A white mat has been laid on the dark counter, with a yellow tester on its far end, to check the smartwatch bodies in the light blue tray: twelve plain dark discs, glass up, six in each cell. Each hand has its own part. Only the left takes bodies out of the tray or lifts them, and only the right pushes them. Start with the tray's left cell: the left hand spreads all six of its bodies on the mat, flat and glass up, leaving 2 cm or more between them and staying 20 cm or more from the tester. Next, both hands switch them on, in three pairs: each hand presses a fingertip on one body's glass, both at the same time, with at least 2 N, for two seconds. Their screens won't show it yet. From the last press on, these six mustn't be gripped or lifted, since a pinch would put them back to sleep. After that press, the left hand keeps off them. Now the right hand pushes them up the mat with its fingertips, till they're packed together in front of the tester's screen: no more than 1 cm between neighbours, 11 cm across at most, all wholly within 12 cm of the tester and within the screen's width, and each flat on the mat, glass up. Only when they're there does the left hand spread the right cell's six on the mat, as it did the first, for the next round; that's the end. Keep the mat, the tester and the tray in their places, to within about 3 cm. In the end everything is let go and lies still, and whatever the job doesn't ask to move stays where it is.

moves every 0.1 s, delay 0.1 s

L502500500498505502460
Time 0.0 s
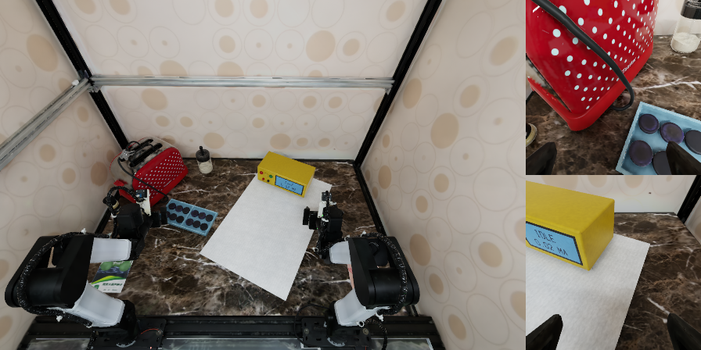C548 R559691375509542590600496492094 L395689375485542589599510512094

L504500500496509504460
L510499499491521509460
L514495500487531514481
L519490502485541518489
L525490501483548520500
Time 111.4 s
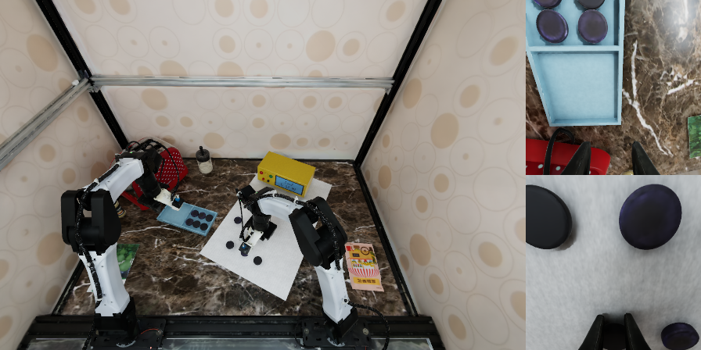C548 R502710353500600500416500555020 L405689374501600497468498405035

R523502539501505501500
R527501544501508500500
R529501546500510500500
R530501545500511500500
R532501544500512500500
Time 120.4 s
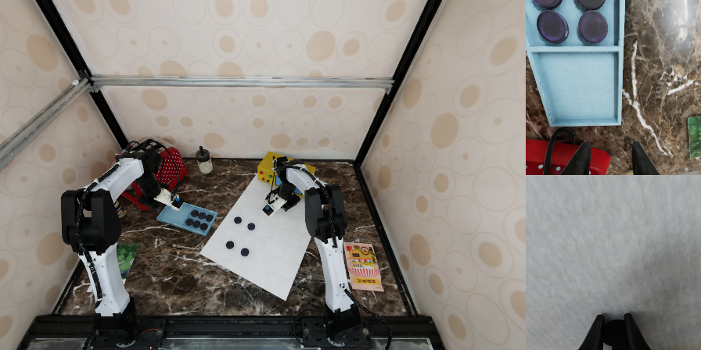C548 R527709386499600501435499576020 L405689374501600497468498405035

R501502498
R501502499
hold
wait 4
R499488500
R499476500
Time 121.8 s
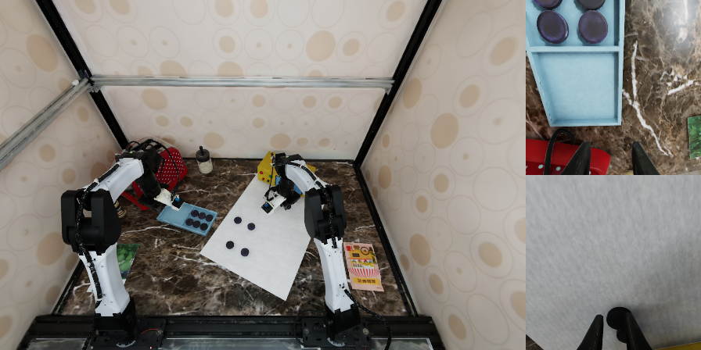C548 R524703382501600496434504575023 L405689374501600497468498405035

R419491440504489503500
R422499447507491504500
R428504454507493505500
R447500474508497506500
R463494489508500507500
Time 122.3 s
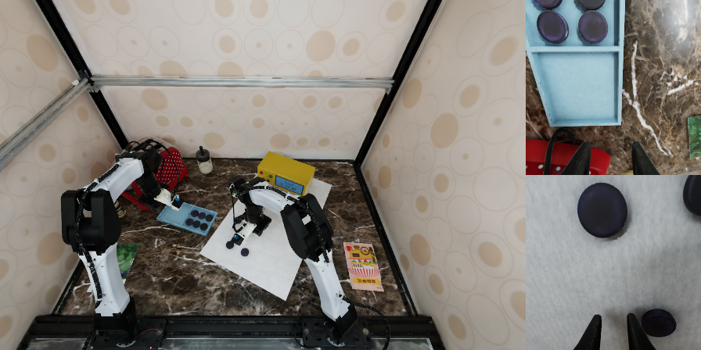C548 R498707356506600493421509561025 L405689374501600497468498405035

R478494506507502507500
R488497516506503506500
R489499521505502505500
R489501523504501505500
R490501524504501504500
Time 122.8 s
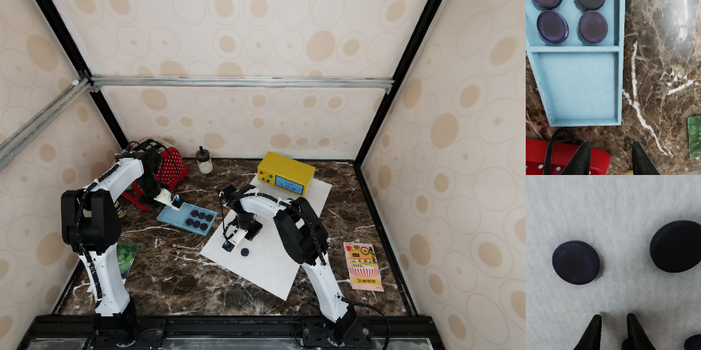C548 R490709353503600497421505561025 L405689374501600497468498405035

R491499522504500504500
R492497517503500504500
R494496513503500503500
R495496510503499503500
R495496509502499503500
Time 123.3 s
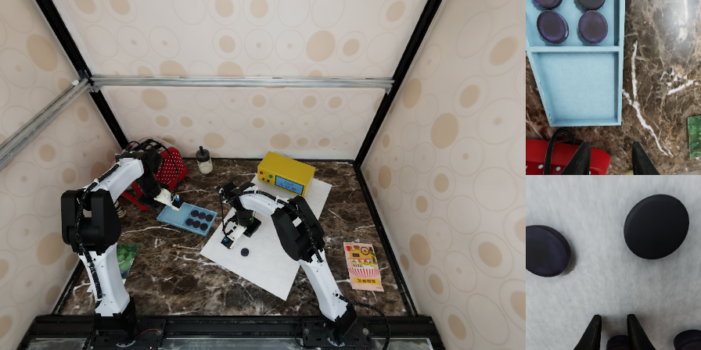C548 R488710357502600498421503562025 L405689374501600497468498405035

R495496509502499503500
R495496509502499503500
R496496508502499503500
R496497505502499502500
R496497503
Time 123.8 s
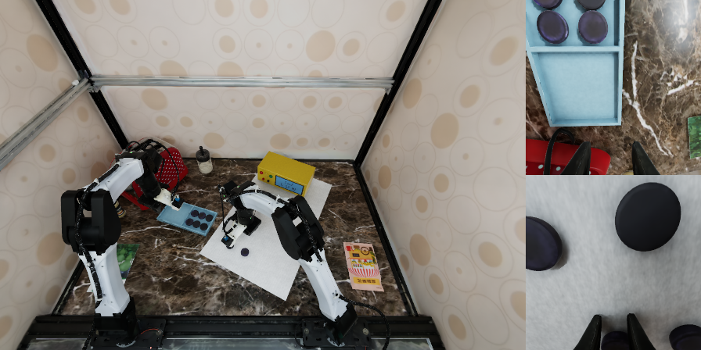C548 R488710359501600499421502562025 L405689374501600497468498405035

R496497501
R497498500
hold
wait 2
R504500500500499500494
R509501501500497500494
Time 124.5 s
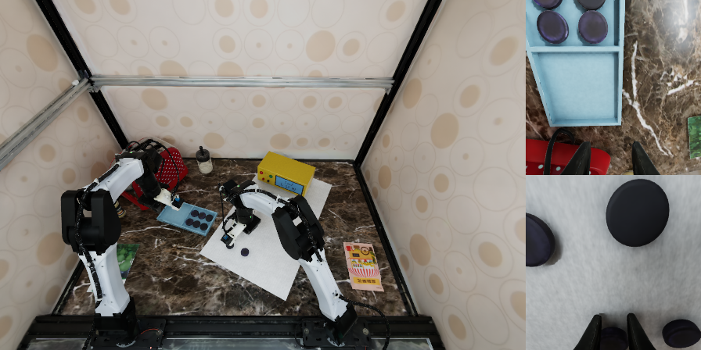C548 R488710360500600500421500562025 L405689374501600497468498405035

R514501509500499500500
R520502517
R528500530501505500500
R532500538502507500500
R536501542502508500500
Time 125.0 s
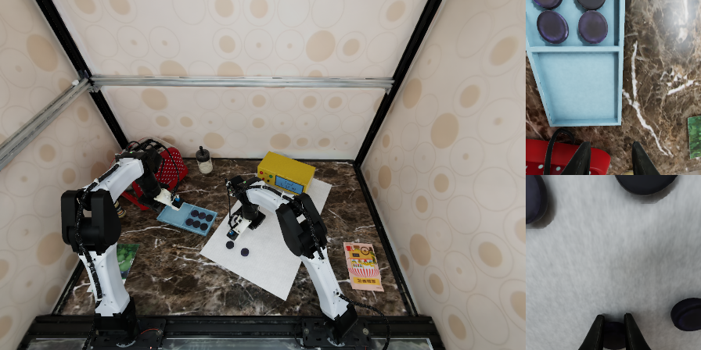C548 R493710366499600501422499563020 L405689374501600497468498405035

R539503543502509499500
R542503541501509498500
R544503540501510498500
R544502536501510498500
R544502533500511497500
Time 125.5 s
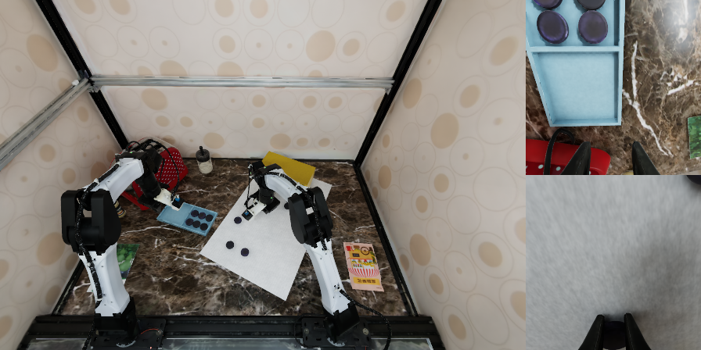C548 R508710385497600506432494573020 L405689374501600497468498405035

R539502526500510497500
R534503520499509497500
R526503510498506497500
R518503505498504497500
R511503500498503498500
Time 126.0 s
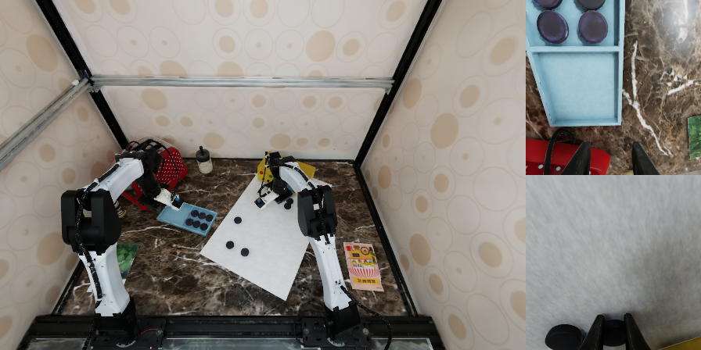C548 R521710397498600509441492580020 L405689374501600497468498405035

R508503497498502498500
R506501497498501498500
R506499497498501498500
R506499497498501498500
R506500498499501498500
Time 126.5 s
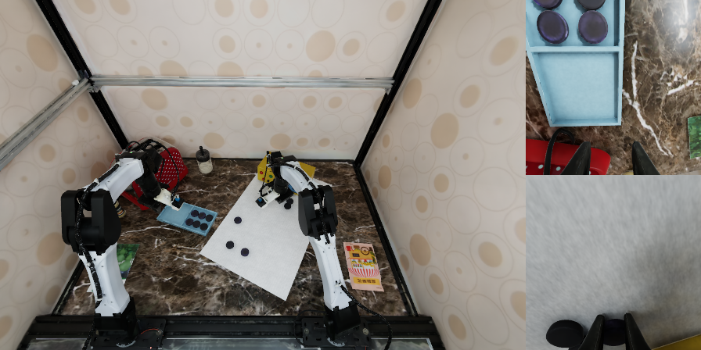C548 R521709397498600509442492581020 L405689374501600497468498405035

R506501498
R506502498499501498500
R506502498499501498500
R506502498
R506502498
R505502498
R504502497
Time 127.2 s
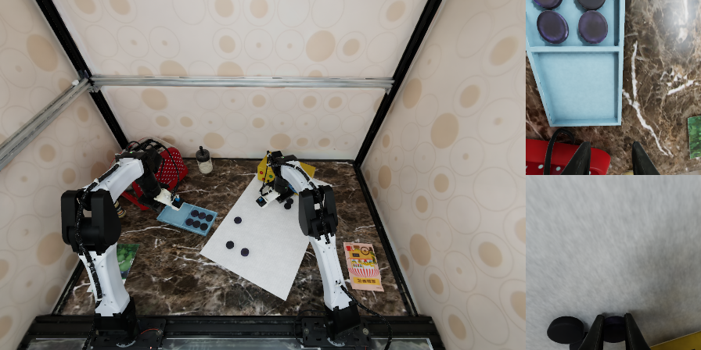C548 R522709397499600509442492581020 L405689374501600497468498405035

R503502497
R501502497
R500500498
hold
hold
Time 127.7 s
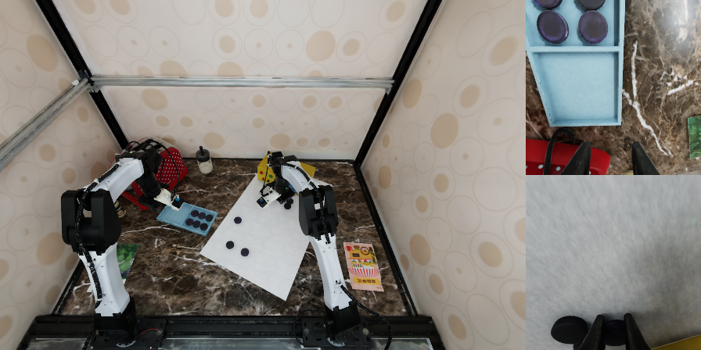C548 R523710396500600508442494581020 L405689374501600497468498405035

R499488500
R499476500
R496463495500499500500
R493454492501498500500
R482464467500492500506
R472470447500487500506
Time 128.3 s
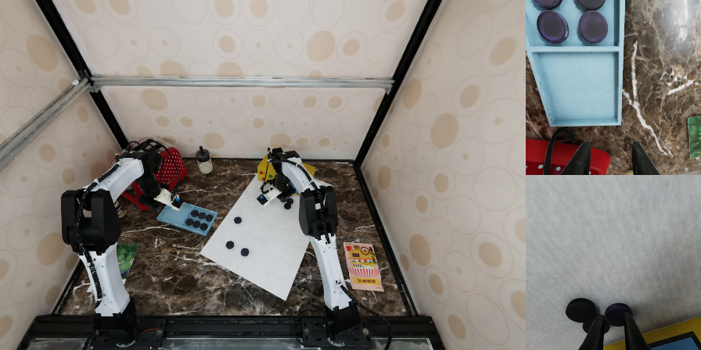C548 R524704394501600505442497581021 L405689374501600497468498405035

R457473426501480501500
R446475426505476504500
R444482427506475505500
R446489428505476505500
R447497429504476506500
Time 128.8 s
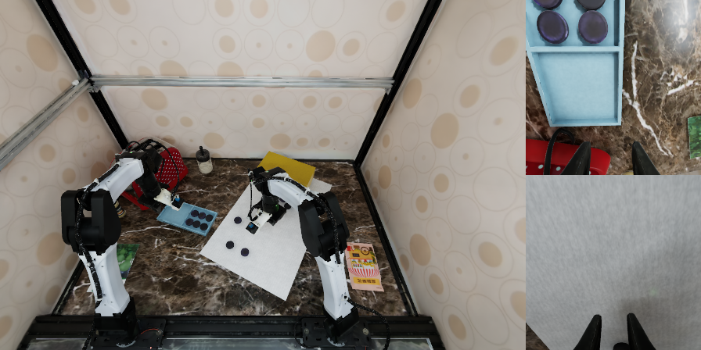C548 R510699360504600498423505563025 L405689374501600497468498405035

R447504426503477506500
R449509429503479506500
R450511433502481507500
R460506455502488508500
R470502474502494508500
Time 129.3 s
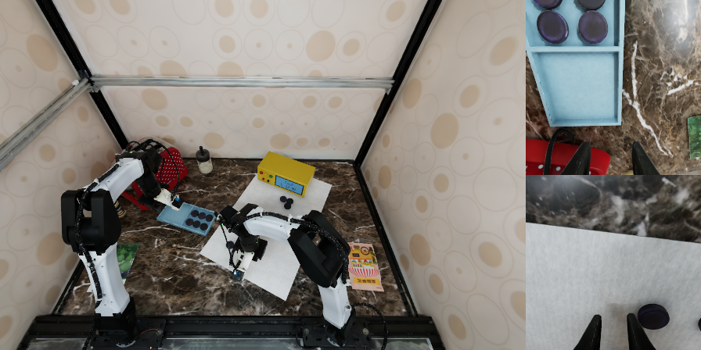C548 R493705329507600497406507534025 L405689374501600497468498405035

R478500496502499508500
R482503507502502507500
R483505511502502506500
R483507513501501505500
R484506514500501504500
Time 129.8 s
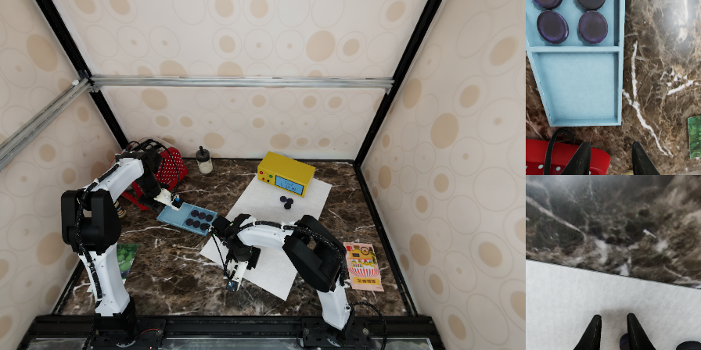C548 R488708326504600499405504530025 L405689374501600497468498405035

R483502516501501505500
R484498512501500505500
R486497507501500505500
R488497504500499504500
R489497504500499504500
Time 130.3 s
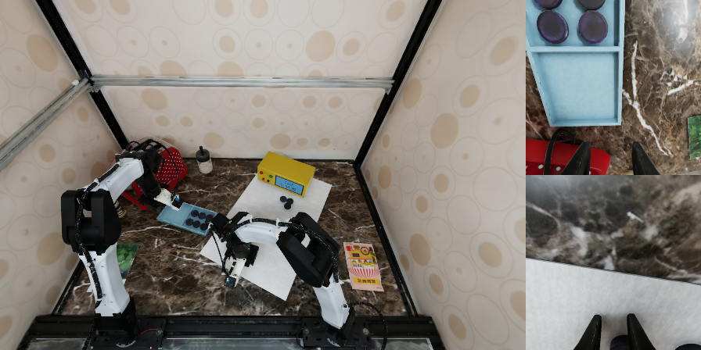C548 R487710329503600499405503532025 L405689374501600497468498405035

R489497504500499504500
R490497503500499504500
R491498503500499504500
R494499501
R496499501
